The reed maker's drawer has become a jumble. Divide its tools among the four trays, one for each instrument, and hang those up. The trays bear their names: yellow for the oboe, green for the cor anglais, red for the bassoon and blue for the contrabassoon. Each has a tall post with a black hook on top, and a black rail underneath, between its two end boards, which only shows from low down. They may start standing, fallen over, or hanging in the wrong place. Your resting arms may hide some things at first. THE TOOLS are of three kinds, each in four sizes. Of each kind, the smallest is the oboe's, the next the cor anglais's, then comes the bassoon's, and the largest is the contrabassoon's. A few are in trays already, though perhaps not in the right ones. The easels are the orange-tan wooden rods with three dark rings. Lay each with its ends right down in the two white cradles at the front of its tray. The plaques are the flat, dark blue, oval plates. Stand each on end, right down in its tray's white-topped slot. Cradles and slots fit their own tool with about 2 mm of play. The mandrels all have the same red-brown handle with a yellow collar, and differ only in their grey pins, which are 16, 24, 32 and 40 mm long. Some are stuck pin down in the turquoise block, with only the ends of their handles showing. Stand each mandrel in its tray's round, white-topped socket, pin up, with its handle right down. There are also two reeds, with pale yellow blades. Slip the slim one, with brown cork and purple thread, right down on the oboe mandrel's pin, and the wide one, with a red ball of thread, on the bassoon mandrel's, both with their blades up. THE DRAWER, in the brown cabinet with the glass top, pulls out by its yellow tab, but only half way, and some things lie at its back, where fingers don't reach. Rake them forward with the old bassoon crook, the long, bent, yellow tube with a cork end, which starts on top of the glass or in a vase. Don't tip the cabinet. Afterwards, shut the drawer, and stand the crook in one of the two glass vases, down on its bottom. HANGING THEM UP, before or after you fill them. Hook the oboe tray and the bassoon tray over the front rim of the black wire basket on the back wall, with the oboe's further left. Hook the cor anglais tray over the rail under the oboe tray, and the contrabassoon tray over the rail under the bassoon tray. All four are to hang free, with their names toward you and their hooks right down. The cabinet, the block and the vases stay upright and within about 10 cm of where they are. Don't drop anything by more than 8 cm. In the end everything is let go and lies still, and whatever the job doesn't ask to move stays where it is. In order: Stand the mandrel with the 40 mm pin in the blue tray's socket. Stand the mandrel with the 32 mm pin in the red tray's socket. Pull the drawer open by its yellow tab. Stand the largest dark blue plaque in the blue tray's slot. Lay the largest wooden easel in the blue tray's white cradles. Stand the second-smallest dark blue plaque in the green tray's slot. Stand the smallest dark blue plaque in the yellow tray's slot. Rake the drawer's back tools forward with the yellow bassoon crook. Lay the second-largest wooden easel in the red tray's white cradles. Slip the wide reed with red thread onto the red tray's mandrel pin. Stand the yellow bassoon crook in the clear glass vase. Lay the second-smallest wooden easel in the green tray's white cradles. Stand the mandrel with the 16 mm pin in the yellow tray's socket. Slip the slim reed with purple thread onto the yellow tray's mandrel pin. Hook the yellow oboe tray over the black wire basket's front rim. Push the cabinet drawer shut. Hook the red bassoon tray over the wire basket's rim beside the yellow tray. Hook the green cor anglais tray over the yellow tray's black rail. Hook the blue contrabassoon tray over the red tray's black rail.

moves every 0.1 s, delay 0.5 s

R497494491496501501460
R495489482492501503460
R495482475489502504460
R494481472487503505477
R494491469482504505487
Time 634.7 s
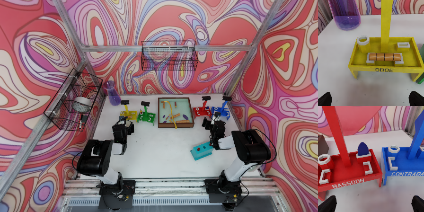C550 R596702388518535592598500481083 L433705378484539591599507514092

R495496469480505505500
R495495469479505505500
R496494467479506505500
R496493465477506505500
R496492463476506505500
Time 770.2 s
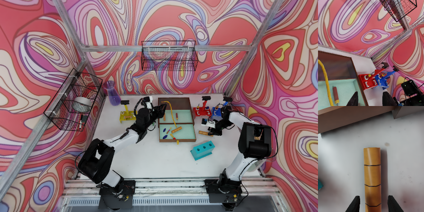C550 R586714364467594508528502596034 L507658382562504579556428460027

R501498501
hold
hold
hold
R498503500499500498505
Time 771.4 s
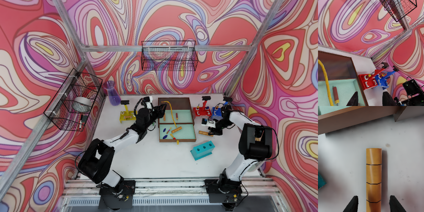C550 R585712364469595509525499597038 L507658382562504579556428460027

R501503500
R500503499
R499503498
R499501499
hold
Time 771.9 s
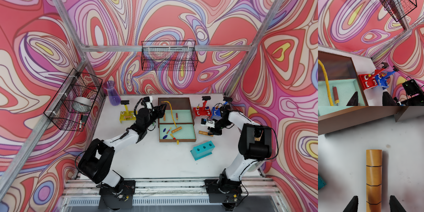C550 R586713364470595509526499597038 L507658382562504579556428460027

hold
hold
R498506501
R496511501
R495516501
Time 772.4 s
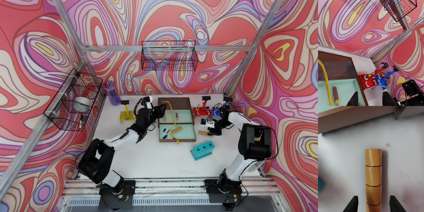C550 R586713364471595509527499596038 L507658382562504579556428460027

R495516502
R496515503
R497516503
R497518500
R497519499497500500500
R497519499497500500500
R498516500497500500500
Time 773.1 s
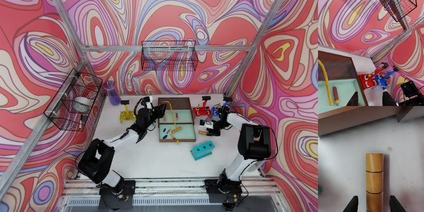C550 R584716365471595511526497596038 L507658382562504579556428460027

R500513499497500500500
R500511499497500500500
R500510498497500500500
R500510498497500500500
R500510497497500500500
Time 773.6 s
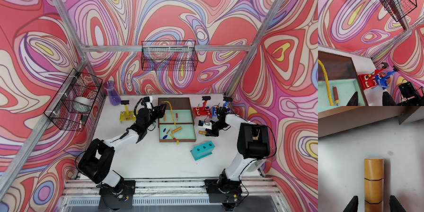C550 R583719365471595511526497596038 L507658382562504579556428460027

R500509497497500500500
R500505498
R500502499
hold
R500500500500500500478
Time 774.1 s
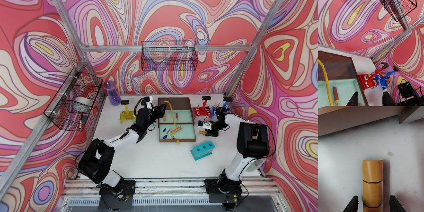C550 R583721365471595510526498597038 L507658382562504579556428460027

R500500500500500500478
R500500500500500500489
R500500500500500500495
R500500500500500500495
R500500500500500500495
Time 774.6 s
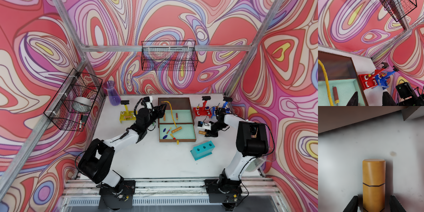C550 R583721365471595509526499597029 L507658382562504579556428460027

R500500500500500500505
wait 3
R500496500
R500491500
R500475500
R500459499
R513445510508500500500
R526436518517501500500
R537439522522500500500
R544445523525500501500
R539455523526498501500
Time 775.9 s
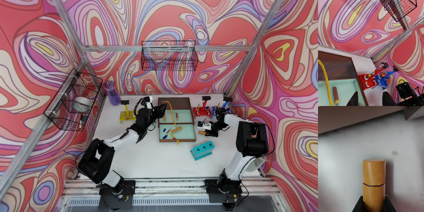C550 R583719365471595507526501597022 L507658382562504579556428460027

R535462524527496501500
R524467523524495501500
R525471527525495500500
R528473530527495500500
R523475527524496500500
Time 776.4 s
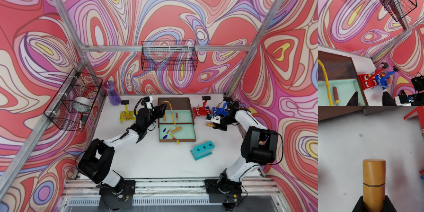C550 R597702371474592528531481593022 L507658382562504579556428460027

R526481530525497500500
R524487534525496500500
R518491529521496500500
R520494534522497500500
R519493536522497499500
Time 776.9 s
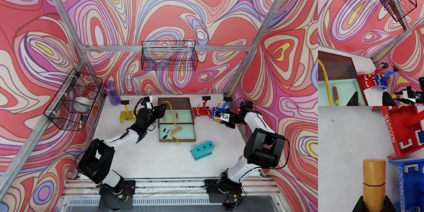C550 R609696379474583549530459586022 L507658382562504579556428460027

R517492534521497499500
R513494532518498499500
R509494529516498500500
R506494525513498500500
R502496521510498500500
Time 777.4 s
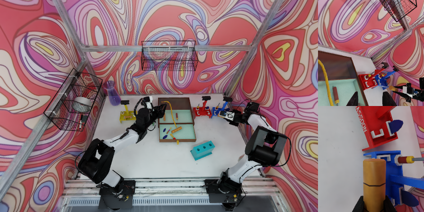C550 R617696389473572564529442577023 L507658382562504579556428460027

R500495517509499500500
R499494516508499500500
R498495514507498500500
R497498513505498501500
R498498512505499501500
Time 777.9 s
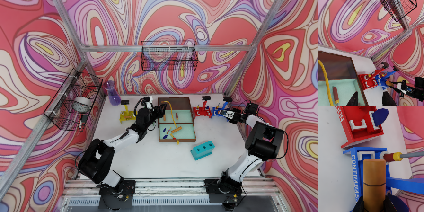C550 R621700397474564572528434570023 L507658382562504579556428460027

R498497512505499501500
R498494512506499500500
R499494509505499500500
R500493507504499500500
R500493506504499500500
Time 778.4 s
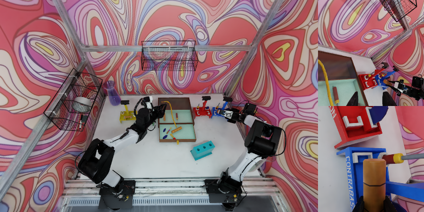C550 R620703400474563573528433569023 L507658382562504579556428460027

R501492506504499500500
R501492506504499500500
R500493506504499500500
R500493505504499500500
R500493504503499500500
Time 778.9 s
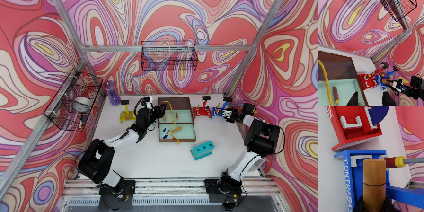C550 R620703401474562574528432568023 L507658382562504579556428460027

R500495502
R500497501
R501497501
R501498501
hold
hold
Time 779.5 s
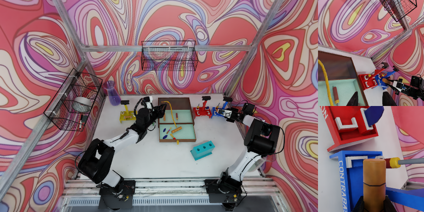C550 R619702402473560575528430566023 L507658382562504579556428460027

hold
hold
R500503500
R500506500500502500500
R500508500
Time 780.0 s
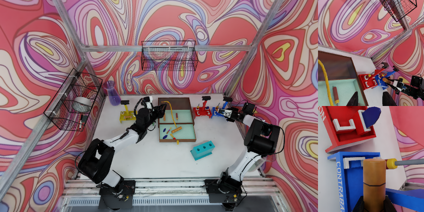C550 R620701403473560576527429565023 L507658382562504579556428460027

R499512499
R498516497
R498516496
R498513496
R498510497
R498509496
R498510496
R498510496
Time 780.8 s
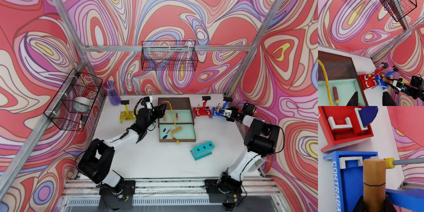C550 R620702404473558577528428564023 L507658382562504579556428460027

R498509496
R500506498
R501504499
R502501500
hold
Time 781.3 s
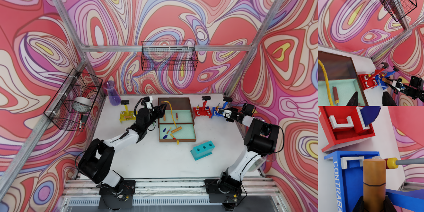C550 R620703403473558577528428564023 L507658382562504579556428460027

hold
hold
hold
R503500499
R506500498499501501500
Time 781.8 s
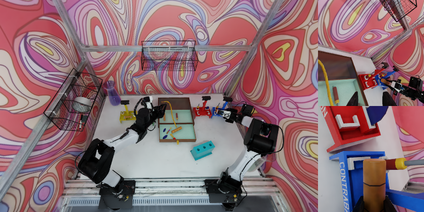C550 R619704403474559576528429565023 L507658382562504579556428460027

R508500498
R509500497
R508500498
R507499498
R505499499499499500500
R504500499499499499500
R504501499498500495500
R503503499498500491500
R503505500497501487500
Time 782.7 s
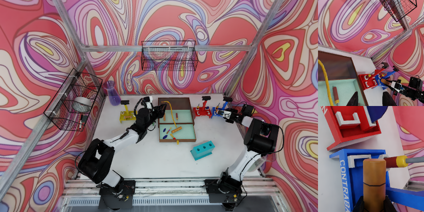C550 R620705403474560576529430565023 L507658382562504579556428460027

R503507500496502483500
R504506499496502486500
R504504498497501490500
R504502497498501494500
R504501497498501496500
R504501497498501497500
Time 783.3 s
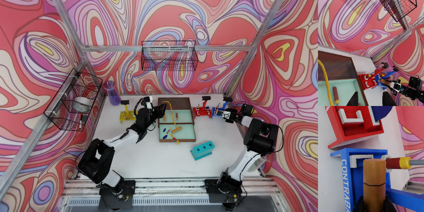C550 R620706403480563575522429566023 L507658382562504579556428460027

R504500497498501497500
R503500497
R503500497
R503499497
R503499498
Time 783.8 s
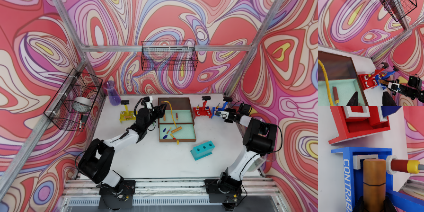C550 R620707403482565574518428567023 L507658382562504579556428460027

R502499498
hold
hold
hold
hold
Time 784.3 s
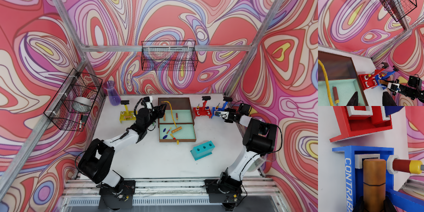C550 R620707403484566574517428568023 L507658382562504579556428460027

R500499499500500501514
R500500500500500501506
R500501499
R499504499
R498503500
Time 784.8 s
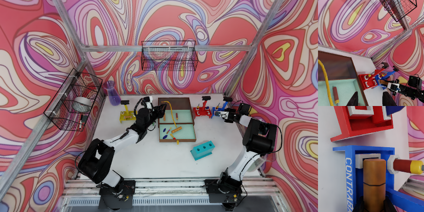C550 R620707403484566573517429568023 L507658382562504579556428460027

R499502500
R499502500
R500494496
R502485491
R504475481
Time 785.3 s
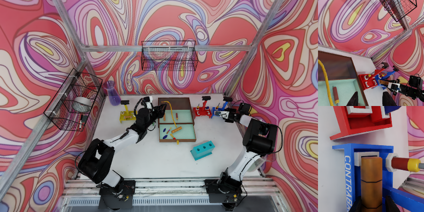C550 R621706403485567573517429568028 L507658382562504579556428460027

R505467473
R500471479502497499500
R495478491504496499500
R492488499503495499500
R492493501503495500500
R493491503504496499500
R493490505505496499500
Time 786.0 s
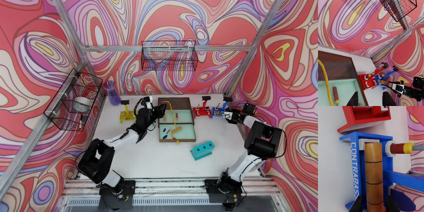C550 R625700395487568572520431569028 L507658382562504579557428460027

R495490504504497499500
R496490505504497499500
R497490505504498498500
R498492505503499499500
R500495504
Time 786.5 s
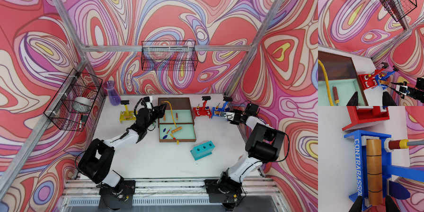C550 R624700394485569571520432570028 L507658382562504579557428460027

R501497502
R502499501
R502499501
hold
hold
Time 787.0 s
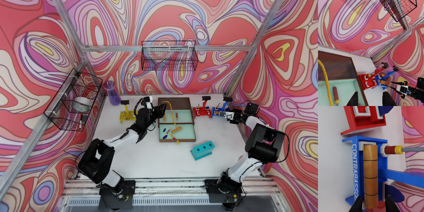C550 R623698395484567573518429569028 L507658382562504579557428460027

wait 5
R501502499
R500502499
L499503493497503506505
L497507487494507513505
L497509482492510519500
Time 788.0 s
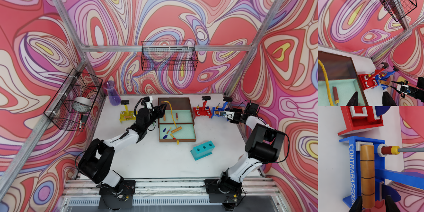C550 R623697395484566573518429568028 L507658382562504579557428460027

L497506479491513521500
L499508480491514523500
L500517479489514524500
L500524479487515525500
L500526478486515526500
L500526479486515526500
L500530481486514526500
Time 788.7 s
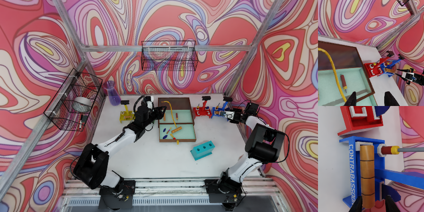C550 R623697395484566573518429568028 L506659378566522572565436459032

L501537481485514526500
L501540480484514527500
L502538479484515526500
L502536479485515526500
L500536480486514526500
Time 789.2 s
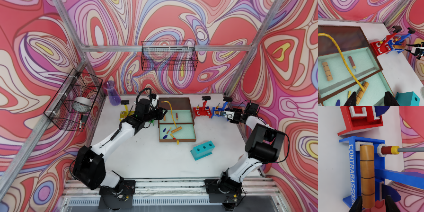C550 R623697395484566573518429568028 L506662373566550556575452455032

L499537480486514527500
L498538480486514527500
L497538481486514527500
L495540480486513527500
L494541480486513527500
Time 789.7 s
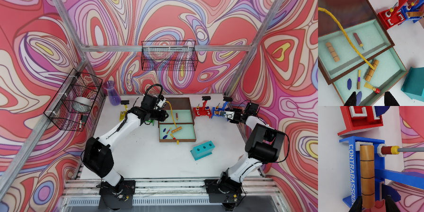C550 R623697395484566573518429568028 L509672370555575537579467448032

L493542479486513527500
L493541479485513527500
L492540479486513526500
L490537479487511524500
L488531480488510521500
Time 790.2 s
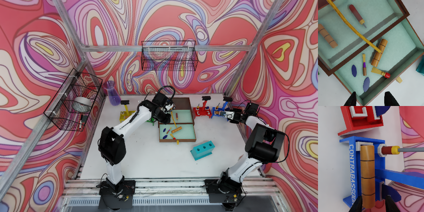C550 R623698395484566573518429568028 L511684367536592519577483439032

L488525482490508518500
L489520485491506515500
L489517485492505513500
L490515486493505511500
L491514486493504511500
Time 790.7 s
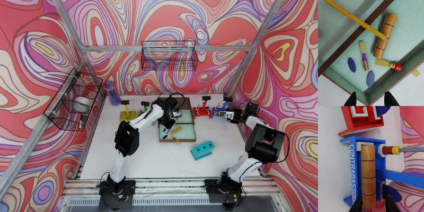C550 R623698395484567573518429568028 L512696363515599505571493430032

L492514487493504510500
L493514488493504510500
L492514487493504510500
L492510488494503509500
L492507488494502507500
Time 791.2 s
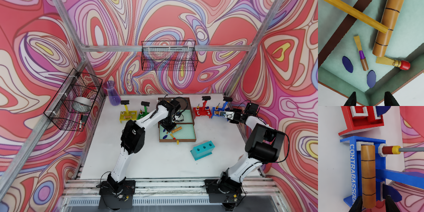C550 R623698395485567573518429568028 L512701362505600500568497426032

L492505489495502506500
L492504490495501506500
L492504490495501505500
L492504490495501505500
L493505491496501505500
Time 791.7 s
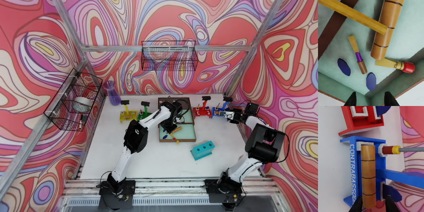C550 R623698395485567573518429568028 L512704361500600498566498425032

L495504493497501504500
L497503495498501502500
L499500498
hold
hold
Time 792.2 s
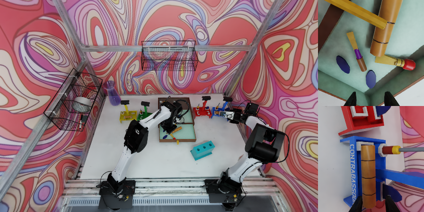C550 R623698395485567573518429568028 L511704360497600495565498424032

hold
hold
L500507501
L500513502
L499518502
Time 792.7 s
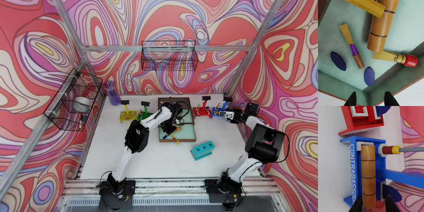C550 R623698395485567573518429568028 L510705359495600494565498424032

L500518503
L501516504501499499500
L501511504
L501511503
L500512502
L499513502
L499514502
L500511502
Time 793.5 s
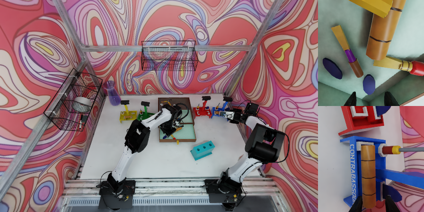C550 R623698395485567573518429568028 L510711358495600493564498423032

L500508502
L500506502
L499506501
L499505501
L499505501
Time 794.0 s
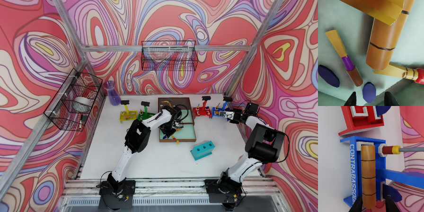C550 R623698395485567573518429568028 L510713358495600493564498424032

L499504501
L499504500
L499503500
hold
hold
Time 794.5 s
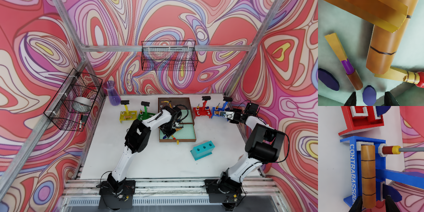C550 R623698395485567573518429568028 L510714359495600494564498424032

hold
L500500501500499500480
L500499501500499500480
L500500501500499500489
L500499501500499500495
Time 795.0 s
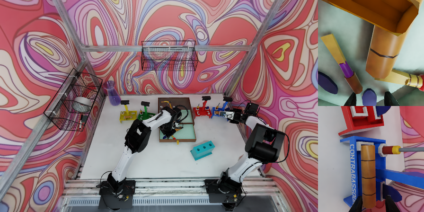C550 R623698395485567573518429568028 L510715358495600494564498424032

L500499501500500500495
L500499501500500500495
L500499501500500500505
hold
hold
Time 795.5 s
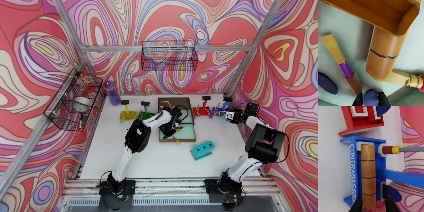C550 R623698395485567573518429568028 L510715358495600494564498424017

hold
L500494500
L500488500
L499472499
L499459497
L493459500506497497500
L486465502511495494500
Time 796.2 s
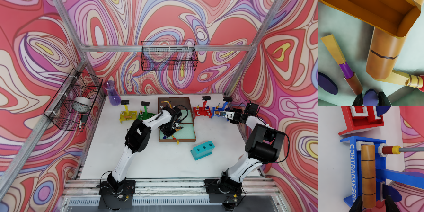C550 R623698395485567573518429568028 L510715359495600494564498424017

L480470504515493491500
L485465513521492487500
L491464519526492484500
L494467521527492483500
L495471520527493483500
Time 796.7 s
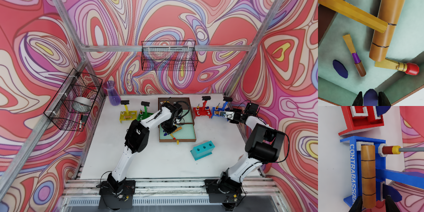C550 R623698395485567573518429568028 L508706359497600497566500425017

L495472522527492483500
L496473523528492483500
L496472523529492483500
L496472524529492482500
L495471524529492482500
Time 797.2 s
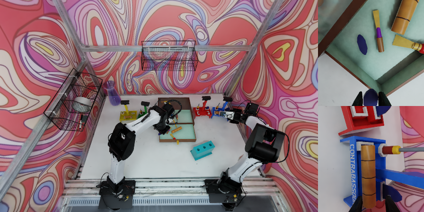C550 R623698395485567573518429568028 L499699360509598519574506433017

L495470526530491482500
L495470526530491482500
L496469526531492481500
L495469527531492481500
L495467527532492481500
